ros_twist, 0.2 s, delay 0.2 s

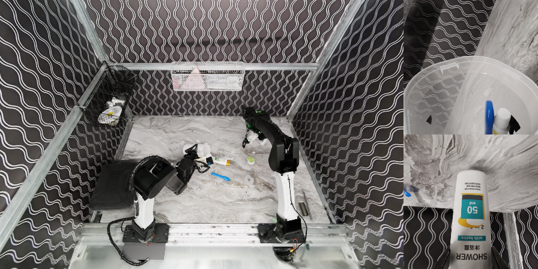R 502 -328 110, 22 -67 -71, 96 28 3, 37. L 388 75 97, 92 -35 -16, -29 -37 -88, 76. Camera -126 58 886, 63 0 -78, 0 -100 0

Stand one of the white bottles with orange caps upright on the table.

right_twist: {linear: {x: -0.001, y: 0.002, z: -0.001}, angular: {x: 0.00, y: -0.01, z: 0.01}}
right_gripper: {position: 0.030}
left_twist: {linear: {x: 0.000, y: 0.000, z: 0.000}, angular: {x: 0.00, y: 0.00, z: 0.00}}
left_gripper: {position: 0.069}
